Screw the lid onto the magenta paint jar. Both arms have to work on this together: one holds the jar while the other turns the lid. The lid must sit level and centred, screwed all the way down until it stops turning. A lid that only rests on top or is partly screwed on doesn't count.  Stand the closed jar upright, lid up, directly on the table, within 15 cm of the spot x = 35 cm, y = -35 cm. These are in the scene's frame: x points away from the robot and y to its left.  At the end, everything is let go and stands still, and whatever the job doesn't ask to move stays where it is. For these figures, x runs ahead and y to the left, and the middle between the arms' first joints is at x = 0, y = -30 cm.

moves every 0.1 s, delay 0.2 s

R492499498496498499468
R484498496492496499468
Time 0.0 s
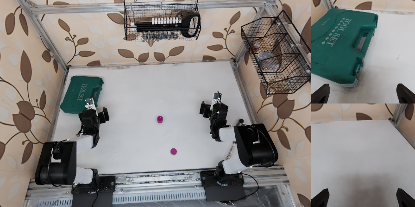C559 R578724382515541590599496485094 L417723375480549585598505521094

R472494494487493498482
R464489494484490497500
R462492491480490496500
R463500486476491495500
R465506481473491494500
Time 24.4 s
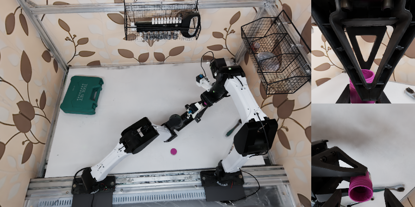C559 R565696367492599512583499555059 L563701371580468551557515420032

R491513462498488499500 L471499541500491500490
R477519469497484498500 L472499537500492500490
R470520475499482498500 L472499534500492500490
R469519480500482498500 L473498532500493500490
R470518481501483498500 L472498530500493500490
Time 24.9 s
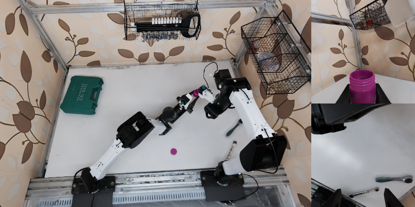C559 R565699352493599508578501563059 L552701386574468559566515426032

R471518481501484497500 L474497525500494500490
R471518481501484497500 L477496521500495500490
R471519481501485497500 L481494515500496500490
R471519481502486498500 L483491512501496499490
R471519481502487498500 L485490510501497499490
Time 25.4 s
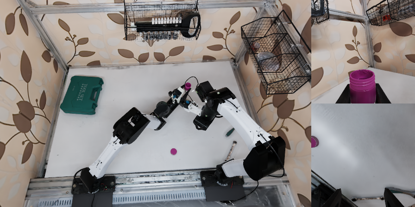C559 R553706342493600504560501580059 L542702396568469566572515433032

R471519481502487498500 L486487509501497498490
R470518482501488498500 L487486508502497498490
R470519482501488498500 L487486507502498498490
R471521482500488497500 L488486507502498498490
R471525481499488497500 L488486507502498498490
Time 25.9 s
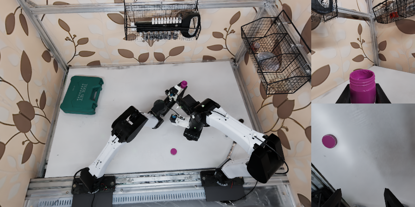C559 R540713333495600503541499591059 L538703400566470569574515435032

R473529481499487496500 L488485506502498498490
R474531482500487497500 L489485506502498498490
R478532485500488497500 L491485504
R481532489500489497500 L493486502
R484529492500491498500 L494487501
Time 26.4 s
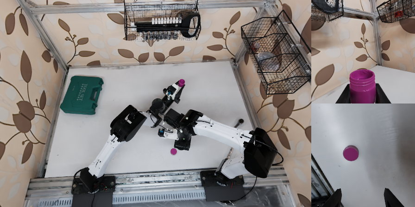C559 R529722324497600500521500598059 L535703402565470570576515437032

R486526493501491498500 L495487500
R490523494501492499500 L495487500
R492521495501492499500 L495487500
R496519497500494498500 L495487500
R497518497500495498500 L496491501
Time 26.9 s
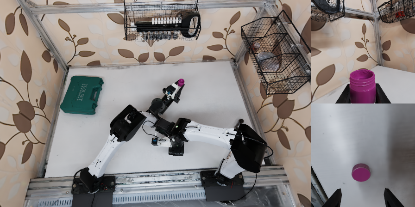C559 R523730321498600500510500599059 L535702402564470570576515437032

R499516497500496498500 L498496500
R501516497500497498500
R502515497500497498500 L501504499
R502515497500498498500 L501503499
R502515497500498498500 L501503500
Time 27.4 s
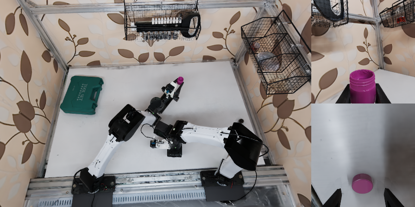C559 R521735320498600500507500600059 L533698403563467570577515438032

R503515498500498498500 L502502500
R503512497500498498500 L502502500
R503509497500498498500 L501502500
R503507498500498498500 L501502500
R503507497500498497500 L501502500
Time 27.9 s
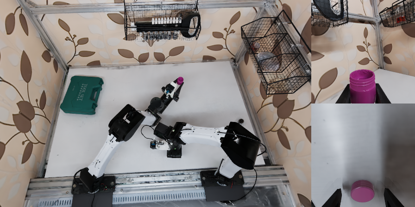C559 R521738320498600500507500600059 L533699403563467570577515438032

R504507497500498497500 L501502500
R504506497500498497500 L501502500
R503503498 L501502500
L501502500
L501502500
L501502500
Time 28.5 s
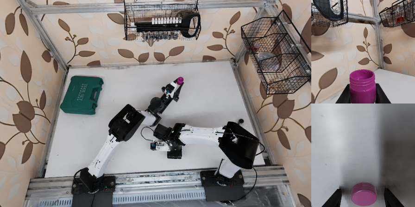C559 R522740320500600501505499600059 L533699403563467570577515438032

L501502500
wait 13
L500502501
R502500501 L500502501
R504500501
R504500501 L500502500
R503500501 L500502500
R502500501 L500503500
R502499501 L499502500
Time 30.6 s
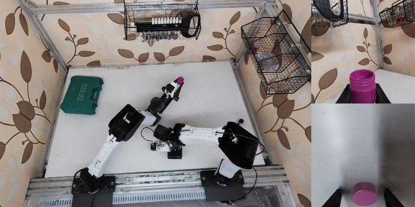C559 R522740320501600501504499600059 L533698403563467570577515438032

R502499501 L500502500
L500502500
R500498502 L500502500
R500498501 L499502500
R499498501 L499502500
L500502500
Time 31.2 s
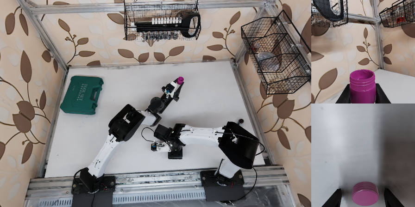C559 R523740319501600500504500600059 L533698403563467570577515438032

L500502500
L500502500
hold
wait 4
R499500500500500501460
R499500500500500501460
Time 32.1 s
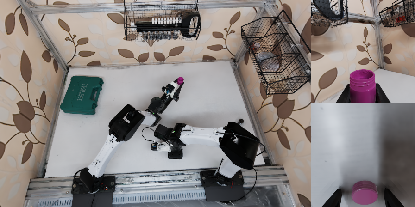C559 R523740320501600501504499600059 L533699403564467570577515438032

R499500500500500501460
R499501500500500500468
R500501500499500500468
R500501500499500500468
hold
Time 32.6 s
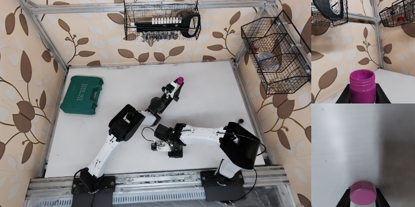C559 R523739320500600501504499600034 L533699403564467570577515438032

hold
R502487502500500501490
R504474505
R507460508501500501490
R507451509
R511451507501499500490
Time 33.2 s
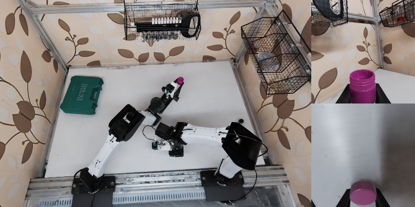C559 R523736321499600501505499600034 L533699403564467570577515438032

R513466502
R518469502499499497490
R522469505499499496490
R524461510500499498490
R518468507
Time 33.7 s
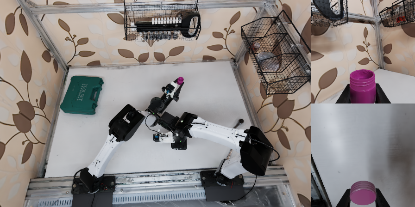C559 R525721325496600503506497600034 L533699403564467570577515438032

R522472508501497498490 L505501495500501501490
R528475509500497497490 L511502490500502501490
R526478510500498498490 L511502490
R528476514 L521503482501504502490
R530477513501497499490 L528504476502505504490
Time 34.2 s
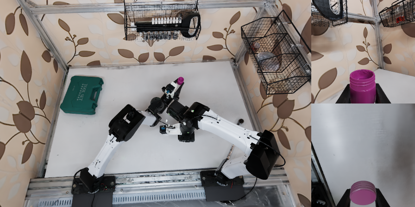C559 R533710331496600504507496600034 L534699402564467570576515437032

R533477515501496499490 L533504470503506504490
R535477517501496499490 L535501467503507503490
R534477516501495500490 L533497466503507501490
R533478516500495500490 L531494468503507500490
R533479515500495500490 L528491470502507499490
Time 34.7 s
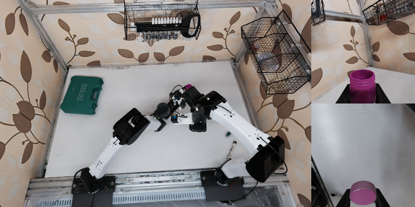C559 R545702339496600507509493599034 L545702392571470564570518431032

R532479515500494500490 L526491471502506499490
R531480515499494500490 L522492474502506499490
R531482515498494500490 L519492476502505499490
R530484516497494501490 L515492481502504499490
R530484515497495501490 L513492484502503499490
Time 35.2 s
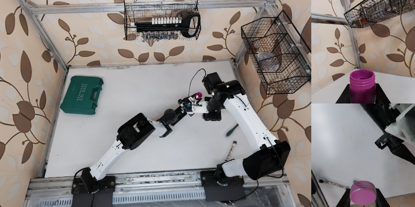C559 R559693348495599511509489599034 L556703380577470557563519425032

R526486516498495501490 L511492486502503499490
R522487517498495501490 L510492488501502499490
R510495518498495501490 L509492490501502498490
R499501519497495502490 L509492490
R491507515497496502490 L508492491502502498490
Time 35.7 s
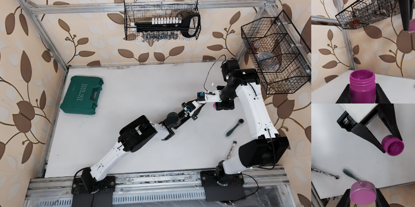C559 R571686358494599513508487599034 L560703374579470554560520422032

R488508514498498502490 L508491491502502498490
R486507511 L508491492502502498490
R487506512 L508490492502502498490
R488505512 L506490493
R490505512 L505491495
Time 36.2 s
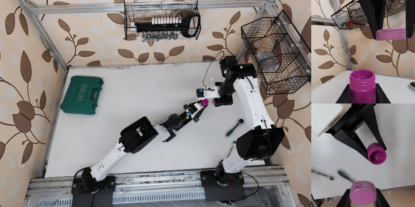C559 R570688363493599511505489599034 L562703371580470552558520421032

R490504511 L504491497
R491504510 L503491498
R491504510 L503491498
R491504510 L503491498
R492503508 L503492498
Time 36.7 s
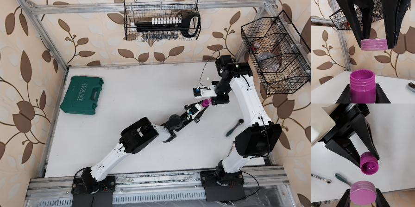C559 R567689365492599511504489599034 L563703370580470551558520421032

R494503506 L502494499
R495502505 L501497499
R496501505
R496502504
R496502504
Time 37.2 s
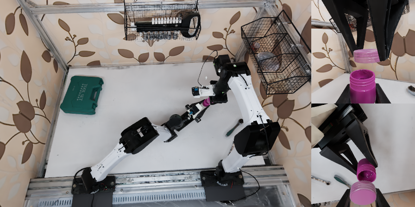C559 R566690366492599511504489599034 L564701370580468551558520421032

R497502503
R498501502
hold
hold
hold
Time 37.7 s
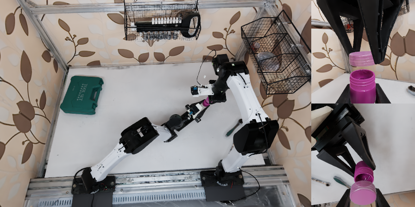C559 R565690367492599511505490599034 L564701370580468551558520421032

hold
R498503500500499500505
R497506501
R497509501
R499512500
R500514499
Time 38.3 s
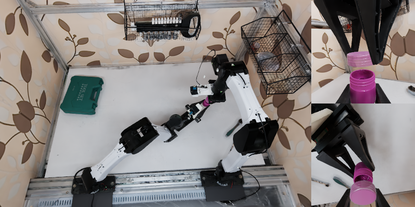C559 R565690368492599511505489599034 L564701370580468551558520421032

R500513499
R500512499
R500512499
R500512499
R499511499
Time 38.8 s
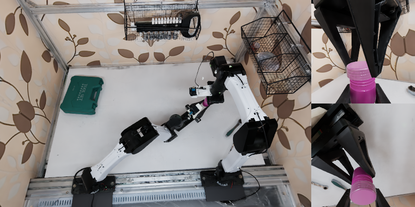C559 R564694368492599511505490599034 L564701370580468551558520421032

R499508499
R500506499
R500504498
R500504498
R500504498
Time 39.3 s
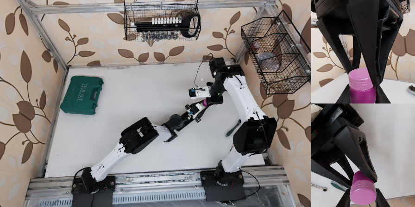C559 R564697369492599510505490599034 L563701370580468551558520421032

R500503498
R500502498 L500498499
R499501497 L499496499
R499500497 L499496499
R499500497 L499495499
R499500498 L499495499
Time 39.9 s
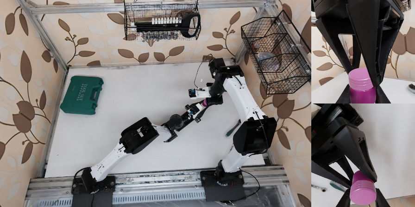C559 R564697369493599511505489599034 L564702370580470552558520421032

R499500498 L499495499
L499495499
L499495499
L499496499
L499496499
L499496499
L499496499
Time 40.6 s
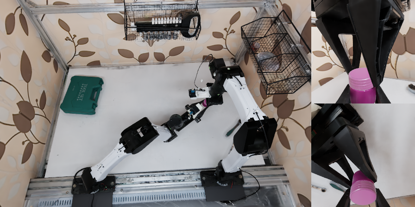C559 R564697369492599512505489599034 L564702370580470551558520421032

L499497499
L499497499
L499497499
L500497499
L500497499
L500497499
L500497499
R500500500498523503500 L500497500
R500500500497547506500 L500497499
R500500500495566508500 L500497500
R500501500494576509500 L500497500
R500501501494581510500 L500498500
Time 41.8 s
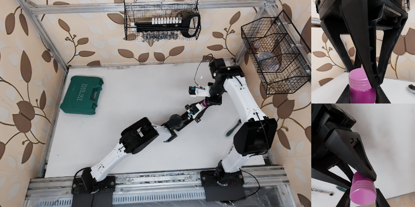C559 R564697368492599512527491596034 L563702370580469551558520421032

R501501501494584510500 L500498500
R501501502494585509500 L500498500
R501501502494586509500 L500498501
R502501502494587509500
R503502503494588509500
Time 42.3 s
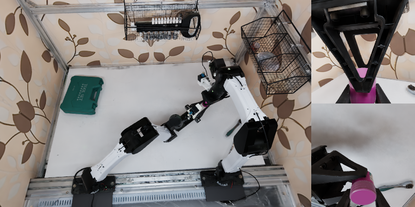C559 R563697367492599511594504535034 L563701370580469550557520421032

R500500500500500500500 L500499502
R500500500500500500500 L499499504500497500490
R500500500501493499500 L499499504500497500490
L500499502
hold
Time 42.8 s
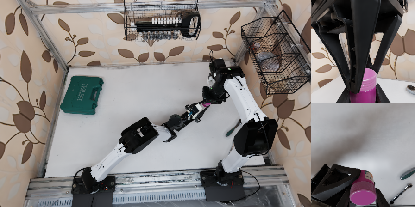C559 R563697366491599511599510490034 L563701369581468550557521420032

R502500500499504499500
R502500500499508500500
R502500500499511500500
R501500500499514501500
R501500500499515501500
R500500500500500500500
R500500500500500500500 L500499502
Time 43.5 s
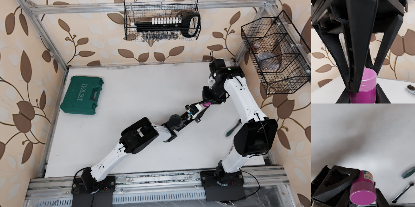C559 R563697366492599510598510485034 L564701369581468550557520420032

L500499502
hold
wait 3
L500499500500499500540
L500499499500500500540
L492500494499500501535
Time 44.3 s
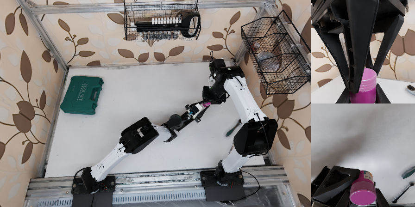C559 R563697367492599511598510485034 L564701370581468550557520420034

R504498503 L486513488496502506500
R506498505502501497500 L475517482493502508500
R506498505502501497500 L469514478492502508500
R505498505502501497500 L463511481491501507500
R504498504502501498500 L460510486490500506500
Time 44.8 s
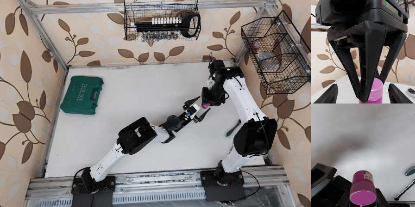C559 R561698365489599507598512485034 L558697367579467552559519422072

R497503506 L458513496489498506500
R489508506501500498500 L457516505488496507500
R478516508500500498500 L456519513488494508500
R470524508498500498500 L455521518488493509500
R468531509496501498500 L455523518487493509500
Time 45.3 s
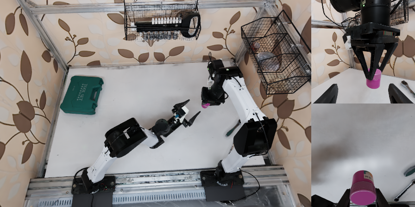C559 R560698365492599509598510484034 L544693362578473557561514422072

R468533508496502497500 L457527516486494510500
R469532508497502497500 L457530515485494511500
R469531508497502497500 L458531514485494511500
R471533507497502497500 L457532514484494511500
R474536507497502497500 L457532514484494511500
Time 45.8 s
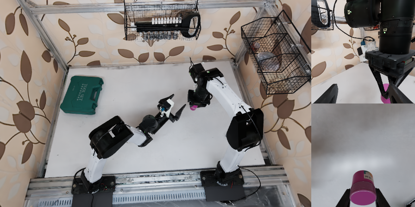C559 R547707368495600505599506486034 L526690369571479568570509429072

R480535507498502497500 L457534514484494511500
R485535506499502497500 L457534513483494511500
R491533503498502497500 L460536511483495511500
R494532501498501497500 L462537509483496511500
R496528501 L467538507484497511500
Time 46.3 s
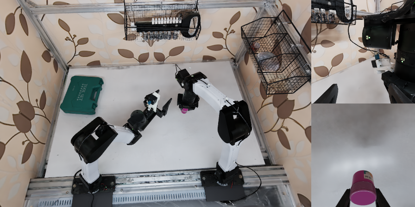C559 R538719369498600501599502485034 L509688375562487577578505438072

R497525500 L472540504484498511500
R498522499 L478541501485500510500
R498520499 L481540499485501509500
R499518498 L484540498486501508500
R499518498 L485538497486502508500
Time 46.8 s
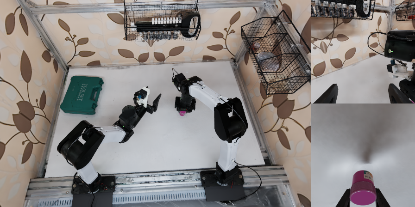C559 R536727370499600501599501484034 L497688380556494583583503444072

R500517497 L488537496487502507500
R500517496 L488536495488502507500
R500517496 L489536495488502507500
R500517496 L489536494488502507500
R500515496 L489535495488502506500
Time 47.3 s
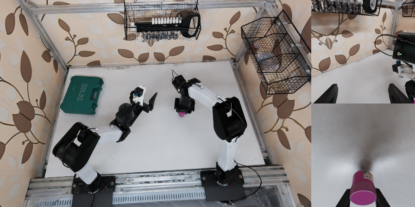C559 R536730371499600501599501484034 L493688382554499584584503447072

R500512496 L489534495489502506500
R501510496 L491535494489502506500
R501509496498500498500 L494535493489503506500
R501509495497500498500 L496535492489503506500
R501509495497500498500 L497534492490503505500
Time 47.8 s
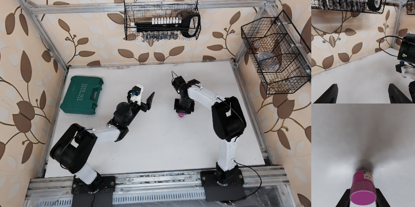C559 R536732371499600502599501484034 L490689383552501585585502448072

R501508495 L496533492490503505500
R501504497 L496533492490503505500
R501503497 L497528494492502504500
R501503497 L499517496495502502500
R501502498 L500508498
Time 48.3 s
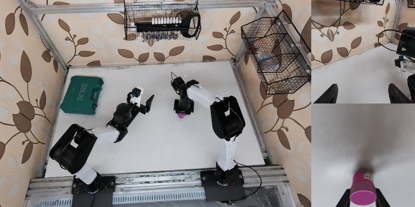C559 R536734370500600500599500484034 L489694381553508584585502447072

R501502497 L500504499
R501502497 L500503500
R501502498
R501502498499500500526
R501502498499500500526
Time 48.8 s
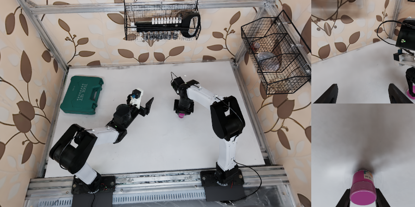C559 R536734370500600500599500484034 L489697380554511583584501445072

R500501499500500500517
R499498502
R499497502
R499497502
R499497502
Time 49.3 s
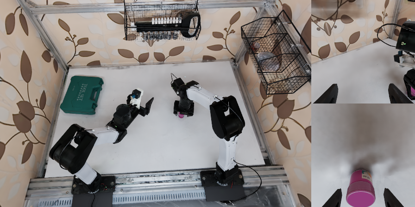C559 R536735369501600499599499484059 L489697380554511583584501445072

R499497502
R499487502
R499478502
R499460502
R499446501
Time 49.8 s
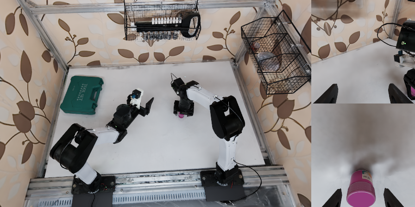C559 R536735370501600499599499484059 L489697381554511583584501445072

R500442499
R502444495
R504462492
R504477491
R504488491
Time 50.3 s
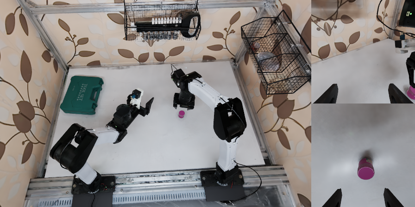C559 R535719372499600502599501484059 L489697381554510583584501445072

R503490494
R501489497
R501490498
R501490499
R500491501
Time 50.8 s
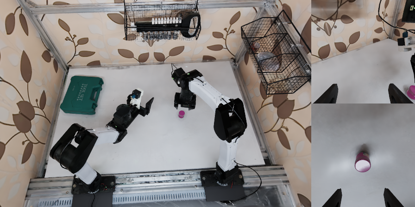C559 R536718370501600499599499484059 L489697381554510583584501445072

R499493501
R499497501
hold
hold
hold
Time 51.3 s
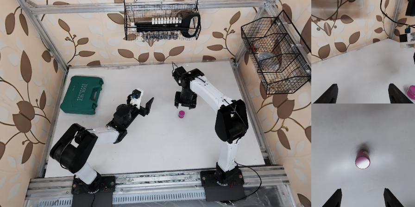C559 R536715370500600500599500483059 L489697381554510583584501445072

hold
hold
hold
hold
hold
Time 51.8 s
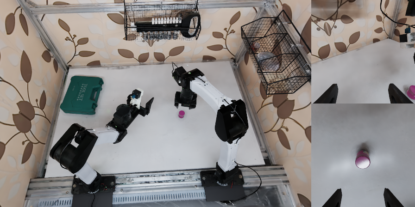C559 R536715370500600500599500484059 L489697381554510583584501445072

hold
hold
hold
hold
hold
